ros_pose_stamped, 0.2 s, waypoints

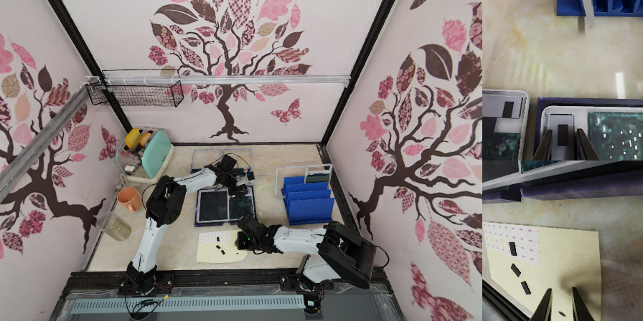R 139 -48 20, 16 52 -84, 8 -86 -51, 19. L 390 -81 38, 4 -64 -77, -100 -7 0, 23. Camera -127 -62 892, 64 0 -77, -2 -100 -1
right_pose: {position: {x: 0.1389, y: -0.0476, z: 0.0203}, orientation: {x: -0.959, y: -0.018, z: -0.086, w: 0.268}}
right_gripper: {position: 0.0189}
left_pose: {position: {x: 0.3899, y: -0.0814, z: 0.0379}, orientation: {x: 0.686, y: -0.642, z: 0.250, w: 0.234}}
left_gripper: {position: 0.0229}

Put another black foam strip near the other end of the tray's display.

right_gripper: {position: 0.0181}
left_pose: {position: {x: 0.3798, y: -0.0740, z: 0.0699}, orientation: {x: 0.669, y: -0.658, z: 0.250, w: 0.239}}
left_gripper: {position: 0.0235}
